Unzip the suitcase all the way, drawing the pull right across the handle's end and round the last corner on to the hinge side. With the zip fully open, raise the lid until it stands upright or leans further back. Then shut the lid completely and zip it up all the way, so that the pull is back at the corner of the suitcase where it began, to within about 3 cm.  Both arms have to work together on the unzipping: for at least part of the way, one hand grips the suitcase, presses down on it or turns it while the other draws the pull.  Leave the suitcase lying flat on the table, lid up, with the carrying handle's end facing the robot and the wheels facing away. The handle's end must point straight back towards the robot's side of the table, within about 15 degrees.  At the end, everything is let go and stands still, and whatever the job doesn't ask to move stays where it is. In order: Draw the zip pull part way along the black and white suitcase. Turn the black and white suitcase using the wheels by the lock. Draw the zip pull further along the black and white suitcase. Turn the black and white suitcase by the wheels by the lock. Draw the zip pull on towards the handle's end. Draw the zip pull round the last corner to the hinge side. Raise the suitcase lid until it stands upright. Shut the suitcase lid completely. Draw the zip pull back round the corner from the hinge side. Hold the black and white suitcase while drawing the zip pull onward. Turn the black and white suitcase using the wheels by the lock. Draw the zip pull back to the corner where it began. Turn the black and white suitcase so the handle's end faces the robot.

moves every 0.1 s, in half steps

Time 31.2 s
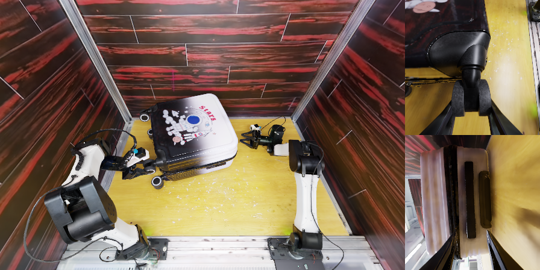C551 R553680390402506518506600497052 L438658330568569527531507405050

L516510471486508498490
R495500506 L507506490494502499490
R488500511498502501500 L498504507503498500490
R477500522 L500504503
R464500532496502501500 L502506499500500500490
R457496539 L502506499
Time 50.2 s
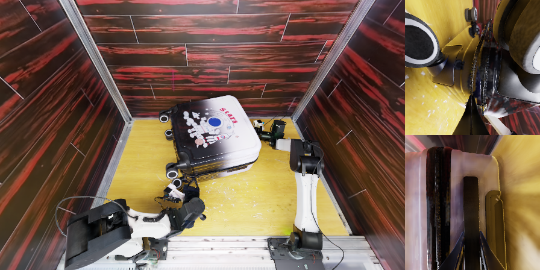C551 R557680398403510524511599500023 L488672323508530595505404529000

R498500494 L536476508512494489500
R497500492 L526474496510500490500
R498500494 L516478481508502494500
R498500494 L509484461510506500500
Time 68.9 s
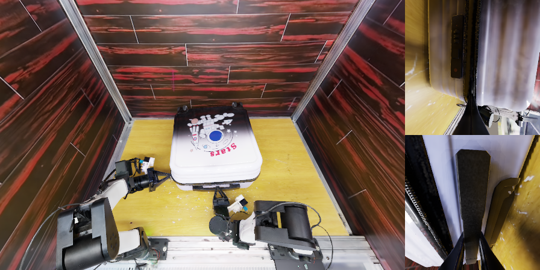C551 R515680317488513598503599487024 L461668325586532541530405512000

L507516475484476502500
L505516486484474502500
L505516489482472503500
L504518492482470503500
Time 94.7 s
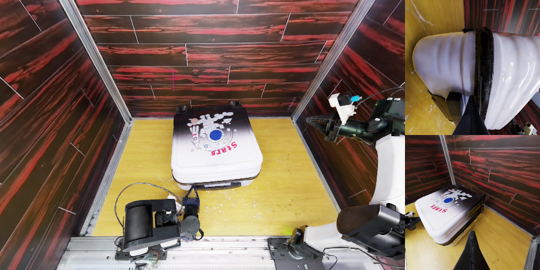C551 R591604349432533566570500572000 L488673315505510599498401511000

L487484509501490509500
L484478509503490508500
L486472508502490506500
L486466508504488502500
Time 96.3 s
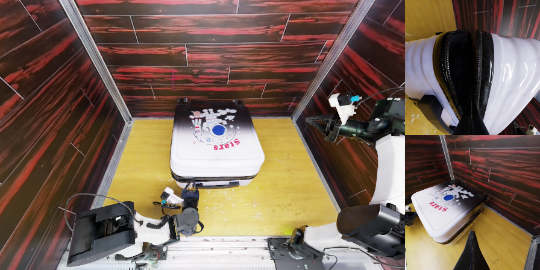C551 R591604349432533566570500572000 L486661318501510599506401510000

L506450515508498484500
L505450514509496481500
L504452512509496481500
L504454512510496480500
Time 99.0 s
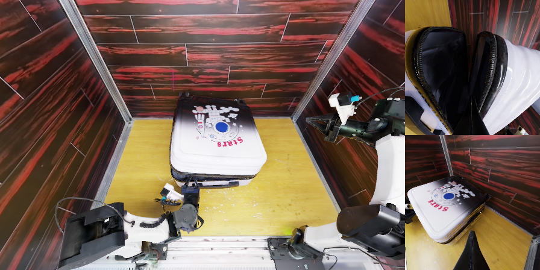C551 R591604349432533566570500572000 L487653320501507600500400507000

L519442506500518510500
L524424510500522507500
L535406511502524506500
L543394511504526505500
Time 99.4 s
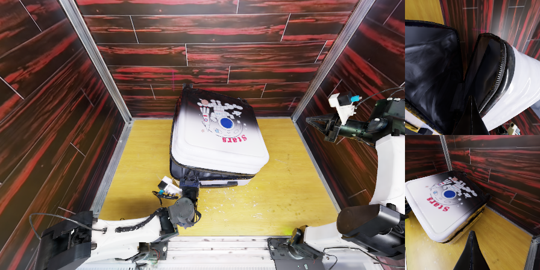C551 R591604349432533566570500572000 L488641322506505600500400505000

L559392506503528508500
L571392503503530508500
L583396499503532508500
L590402494501532509500
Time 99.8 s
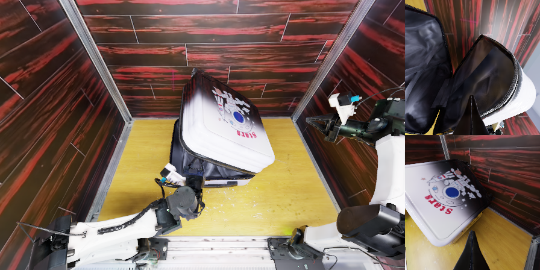C551 R591604349432533566570500572000 L495621325512501599496400501000

L599412492501534512500
L609424493501534514500
L617438491500534517500
L625446491499534518500
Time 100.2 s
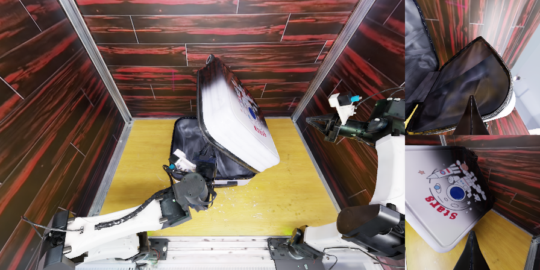C551 R591604349432533566570500572000 L506604326519497598491400499000

L631456489500534520500
L633462489498532521500
L637474487498532524500
L641484486498530524500
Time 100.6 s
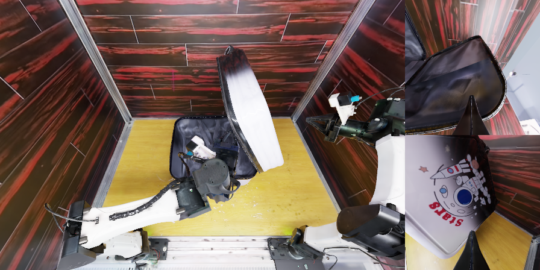C551 R591604349432533566570500572000 L522590327526494596488401497000

L638498486497530527500
L635510485497528527500
L628520486497526530500
L624526486497524530500
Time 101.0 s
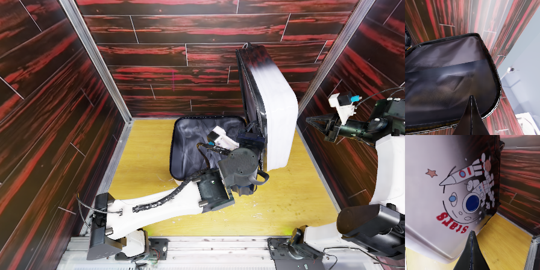C551 R591604349432533566570500572000 L537582328532492595485401496000

L618534485495522531500
L613540485495520531500
R500498500 L605548485495520531500
R501496502 L600552484495518531500
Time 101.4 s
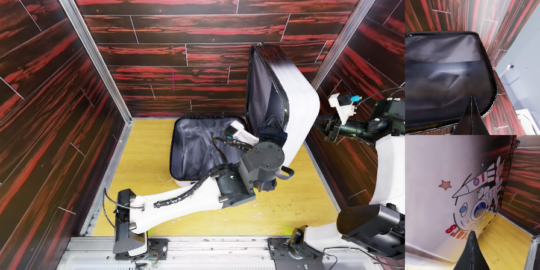C551 R591604349432533566570500572000 L548579329535491593485401496000

R501496502503502500500 L588556485495518531500
R501494502504504502500 L581556485495516531500
R503492500508506504500 L567556483496516528500
R494486495513506508500 L560554484496514528500
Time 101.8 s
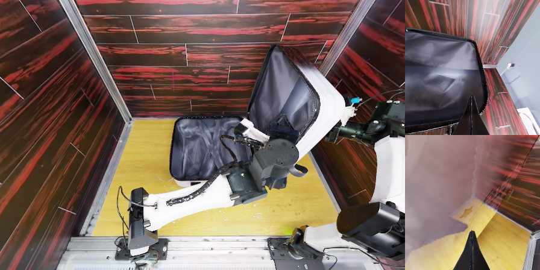C551 R594606350434533568572502569000 L555578330536491593485401496000

R497480490518506507500 L550556481496514528500
R502476489520508507500 L546556481496514528500
R504478492519506509500 L543558481496514528500
R502480493518504507500 L543558481496514528500
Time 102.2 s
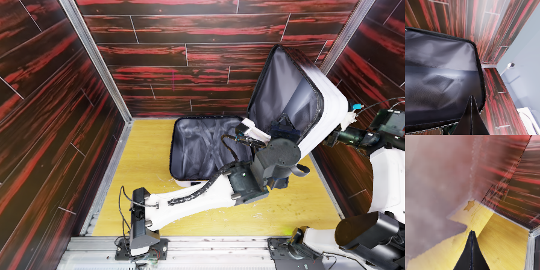C551 R596609350438527573577503564000 L556578329537491593485401496000

R498478494515502504500 L543558481496514528500
R494478492513500501500 L540556483496512525500
R489476491513498498500 L530550490497508522500
R487474489512496496500 L516538498497504517500
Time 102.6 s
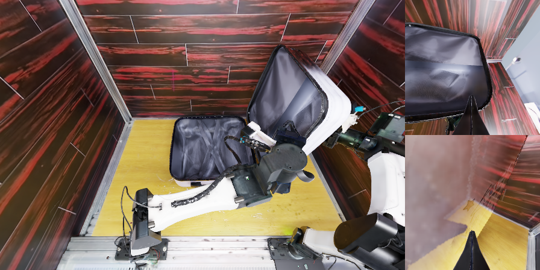C551 R597610350439525575578505562000 L560582327542495590493400498000

R487474489511496495500 L507526502498500511500
R486474491511496495500 L501514502499500506500
R486474491511496495500 L497504502
R487474489511496495500
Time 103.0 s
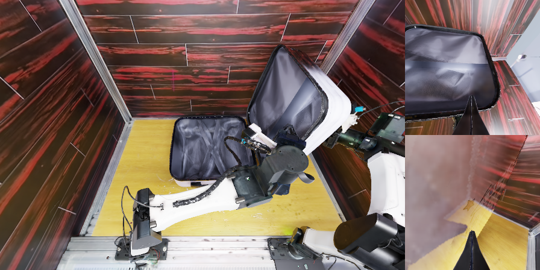C551 R597610350439525575578505562000 L562586327543498590498400498000

R487474489511496495500 L495496504
R487476489509496496500 L496492501
R488480494508496497500 L496492501
R490486497506496498500 L496492501
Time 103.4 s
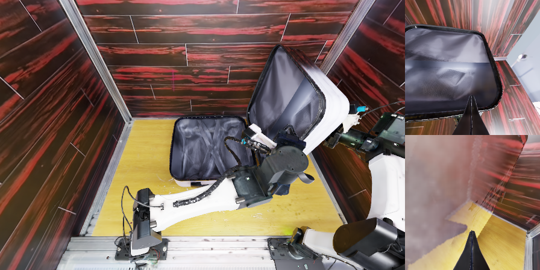C551 R597607349439523576578501562000 L562586327543498590498400498000

R494492499 L496492501
R496494501 L497492500
R496494501 L496492498
R496494501 L497492500
R496496501 L497492500
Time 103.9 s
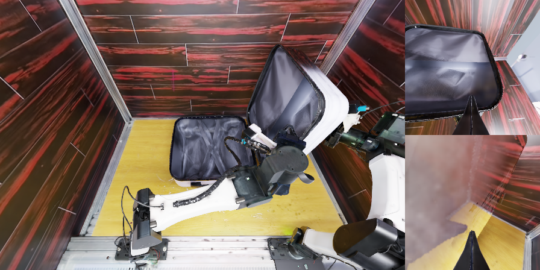C551 R596607349439523576578500563000 L562586327543498590498400498000

L497494500
L497494500
L496494501
L497496500
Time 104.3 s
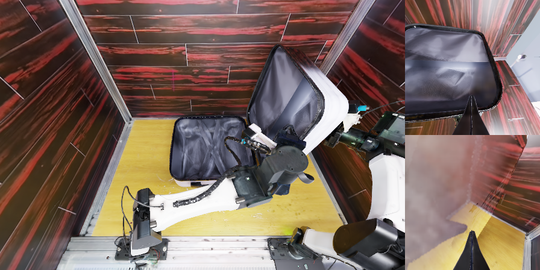C551 R596606349439522576578499563000 L562586327543497590497400498000

L497496500
L497496500
L497496500
L497496500
L497496500
L497496500
L497496500
L497496500
L497496500
R493500500 L488494501
R488498501495500504500 L480492500500498497500
R473490500494498502500 L459494498
R464486499493498500500 L442498495502496496500
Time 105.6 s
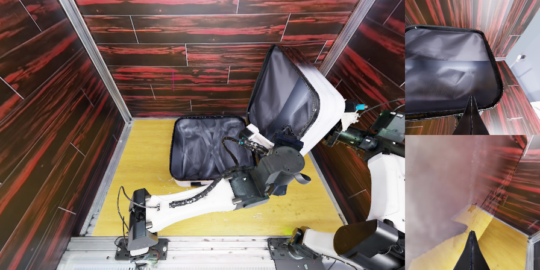C551 R593605349436521574575499566000 L559586326543497590497400498000

R450480499493498500500 L420504496502496496500
R444478498492500499500 L407506498501494494500
R439480498493502498500 L398512503502494496500
R437482499492504496500 L397518501502494496500
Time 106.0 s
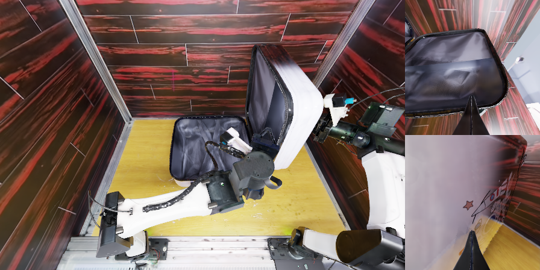C551 R582601348430522568569500572000 L546587325542497591497400498000

R438486500492506496500 L401528500502494496500
R442490505492508496500 L407536498502494496500
R444498508494510495500 L413544499502494499500
R448502513494512495500 L414550501502494499500
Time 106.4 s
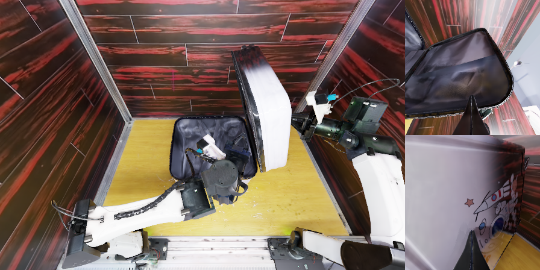C551 R567597346424523560562500578000 L529592324539496592495400498000

R449506518494516495500 L416554500502494499500
R452510523495518494500 L418558500502494499500
R454516526495520494500 L424562498
R458522531497522492500 L427566499502496499500
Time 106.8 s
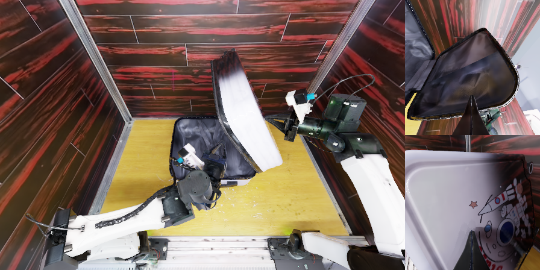C551 R551596343419524553555500584000 L514602324534496594495400498000

R463528534498524494500 L436570497
R464536536496524495500 L442570498503498500500
R476536538496526495500 L454564499
R486532538498526494500 L466556500503500500500
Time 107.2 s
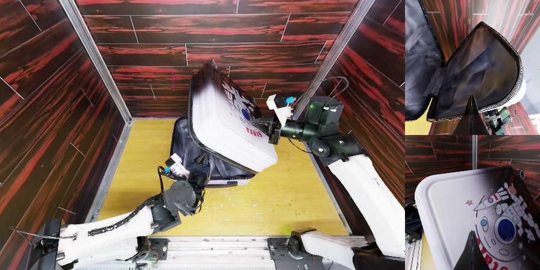C551 R539599341416525549550501586000 L502614324530497595497400498000

R503528538498524494500 L484530499
R514528537497522492500 L495518496503504498500
R536526536495522494500 L500506497503504498500
R546522533494520492500 L500500497503504498500
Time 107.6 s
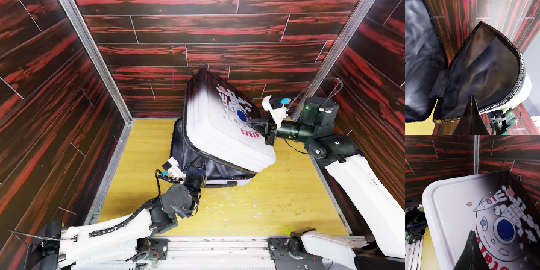C551 R536599340416526547549500587000 L498620324529498596497400498000

R571520532496516491500 L494506499504502495500
R591514533497514490500 L487514499504500495500
R608530540501510484514 L476530498504496492500
R612554542501506482506 L469542498504494492500
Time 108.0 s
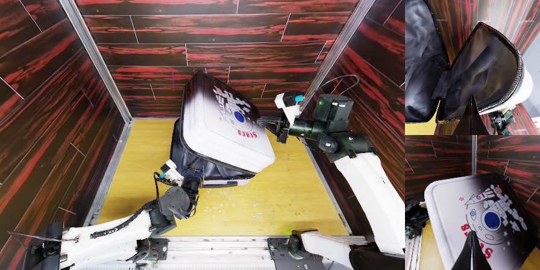C551 R547599342417527548549498587006 L495624323527497596497400498000

R607602548497502475507 L462558498504492492500
R601636550493498470500 L457564499505490489500
R597650548490496470513 L460564497507490485500
R602654544487496472510 L466560498508490484500
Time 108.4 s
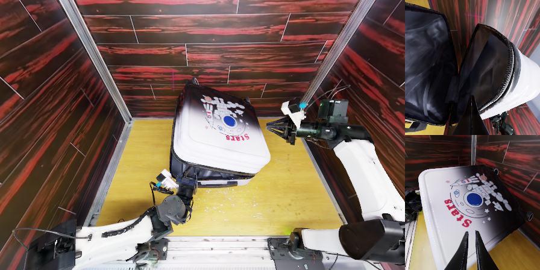C551 R560615349417535543545497589016 L488640323520500598499400500000

R603652536488496477514 L473554497510492483500
R602650527489494481509 L476544498510494480500
R588654515491490487508 L477538499507490480500
R574658506492484493500 L479536498505484479500
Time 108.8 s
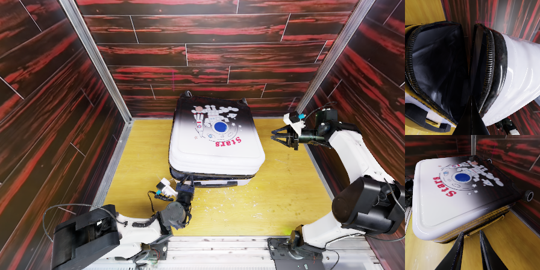C551 R573635355416540537540498592029 L484656323515504599506400503000

R546662496496478498500 L481530494499474481500
R525668487494472502500 L480528490495464484500
R506662478494470505500 L487514485496466481500
R497652475494470505500 L495510486496468481500
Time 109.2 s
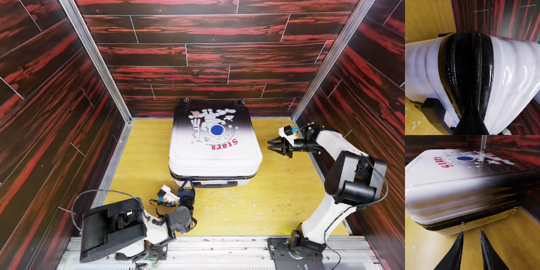C551 R575657356410536525527499596030 L483663320503508600504400508000

R494624472492476503500 L502510489499480481500
R493602470491480501500 L505512489500490480500
R496572471489486498500 L505520494501498482500
R503556473488492497500 L506520495504500482500
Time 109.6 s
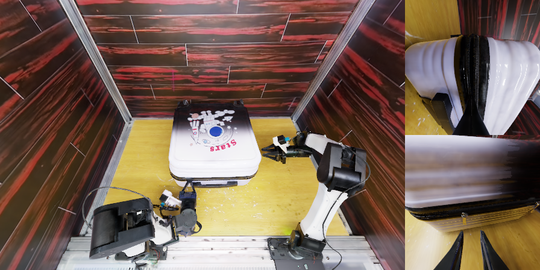C551 R573670356407533518517497598030 L483667319499510599502401510000

R510540476484496495500 L502524493502500486500
R512532476481498494500 L500526490501500487500
R512532476479500495500 L497516482501502487500
R512532476479500495500 L495514479500500490500
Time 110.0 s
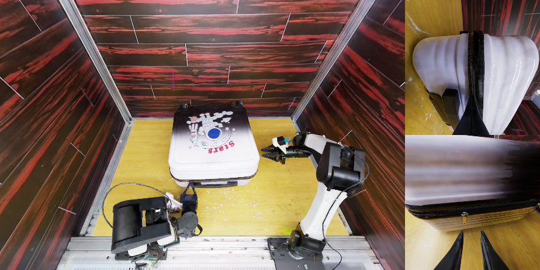C551 R572670356407532517516495599030 L485671317501510599498401510000

R512532476479500495500 L491516477499500498500
R512532476478500494500 L489522478498500507500
R511530477479500495500 L487518485495498511500
R509526479484500495500 L486516488495498514500
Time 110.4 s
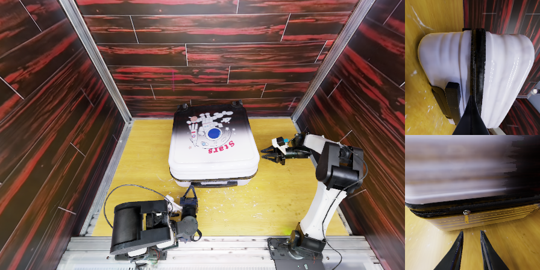C551 R572672354407533515515500599030 L485671314503510599496401510000

R507518482488500494500 L489504491495500516500
R507512490492500496500 L493496490494502519500
R506504498 L509490491491508521500
L526488491488516524500
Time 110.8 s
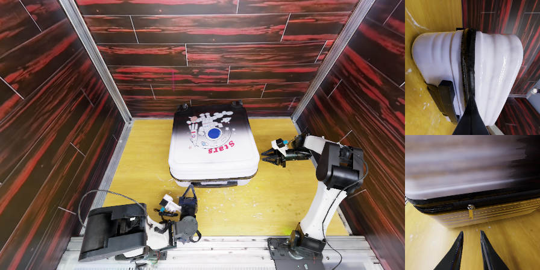C551 R573674352408536513515504599030 L486666313505511599496401511000

L555484494481526529500
R501498504 L576486496476536532500
R501498504 L590484498471540538500
R501498504 L595486498469544542500
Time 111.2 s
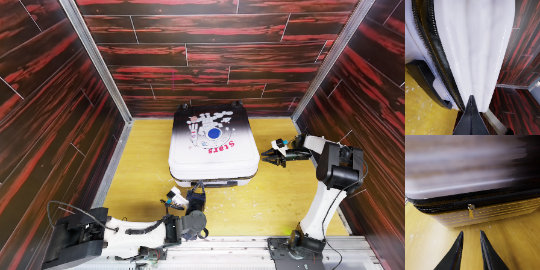C551 R573675352408536513515504599030 L498655314520518596501402518000

R501496504 L590484501466542545500
R501496504 L579482507464538546500
R500496503 L562480514460532547500
L547482517457528543500
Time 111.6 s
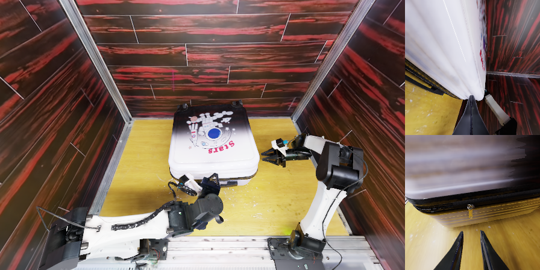C551 R573674352408536513515504599030 L512642317533532589516405529000

L527494527450522544500
L512506531446520545500
L503512538438518540500
L498516541434518536500
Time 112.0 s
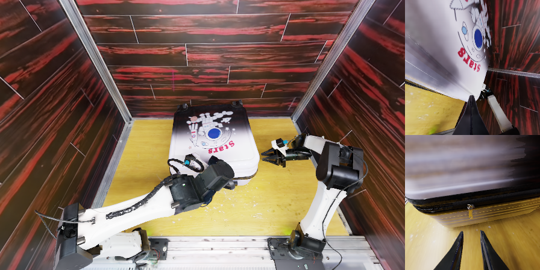C551 R573674352408536513515504599030 L516632326534553578529415545000

L498524541432518532500
L499532540432520530500
L506540538438522528500
L512542541443520524500
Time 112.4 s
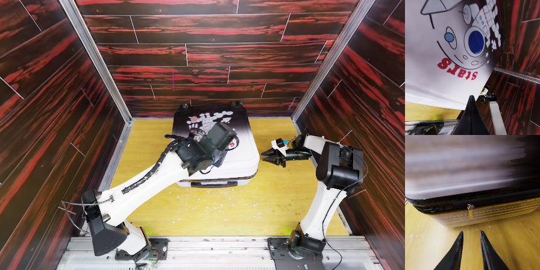C551 R573674352408536513515504599030 L518628338533571562536429561000

L515556531456518517500
L518568524469514512500
L505580504478508511500
L503572500486504508500
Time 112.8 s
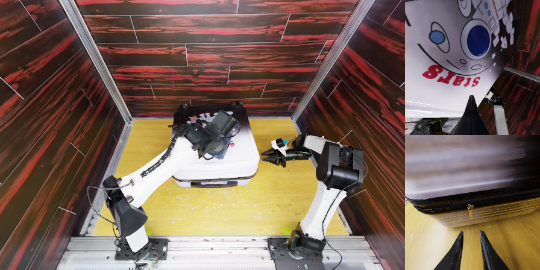C551 R573674352408536513515504599030 L520634344533581549542441568000

L499570498490502507500
L498564501493500508500
L496550501495500506500
L496536501496500505500
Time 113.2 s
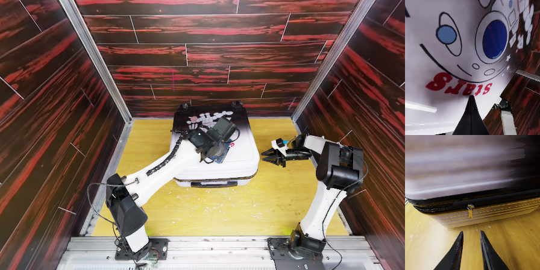C551 R573674352408536513515504599030 L521641344532583547544444570000

L494526499
L492526499495500506500
L489526495495500506500
L489526495493500508500
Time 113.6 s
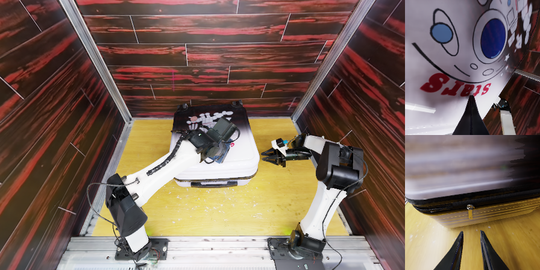C551 R573674352408536513515504599030 L521641344533582547544442569000

L489526495493500508500
L489526495493500508500
L489526495493500508500
L489526495493500508500
L489526495493500508500
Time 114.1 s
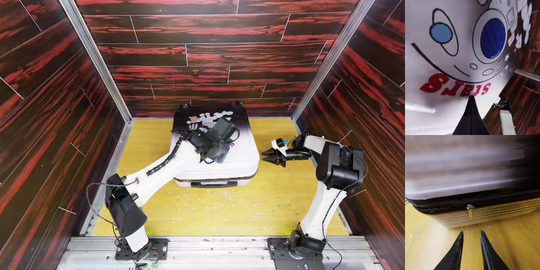C551 R573674352408536513515504599030 L521641344533582547544442569000

L489524495493500508500
L489524495493498508500
L491524494493498508500
L492522496495498506500
L492522496495498506500
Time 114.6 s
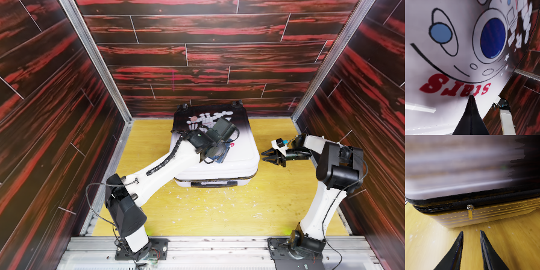C551 R573674352408536513515504599030 L521641344533581547544442569000

L492522496495498506500
L492522496495498506500
L492522496495498506500
L492522496495498506500
